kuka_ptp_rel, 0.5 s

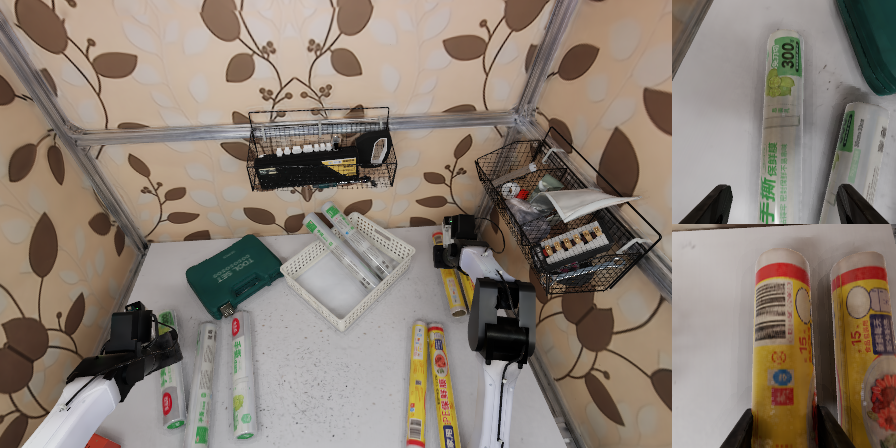R joints -11 134 106 -26 -1 -5, 576 -414 41, 56 -8 -82, -10 -99 3, 39. L joints -1 70 45 -33 -11 -17, 308 344 118, 53 20 -83, 35 -94 0, 69. Camera -55 -57 869, 70 -3 -72, -7 -100 -2

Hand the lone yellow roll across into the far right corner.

R: PTP_REL {A1 0.04, A2 0.14, A3 0.23, A4 -0.12, A5 -0.01, A6 0.03}
R: GRIP(26.9)
L: PTP_REL {A1 0.00, A2 0.00, A3 0.00, A4 0.00, A5 0.00, A6 -0.14}
L: GRIP(69.6)
